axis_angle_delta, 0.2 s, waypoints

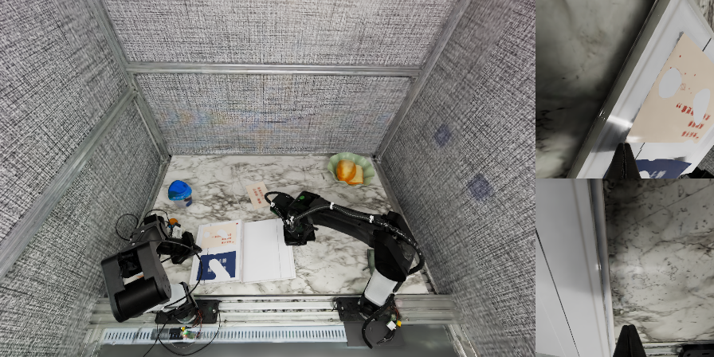R 199 -75 91, -2 -6 -100, 3 -100 6, 0. L 201 299 34, 22 -53 -82, 48 -67 56, 0. Camera -141 52 868, 64 -2 -77, -2 -100 2

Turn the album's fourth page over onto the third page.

right position: -0.1 -0.1 -1.2; rotation: 0.82 -0.55 0.16 1.8
left position: -0.2 0.4 -0.6; rotation: 0.83 0.56 0.01 1.7
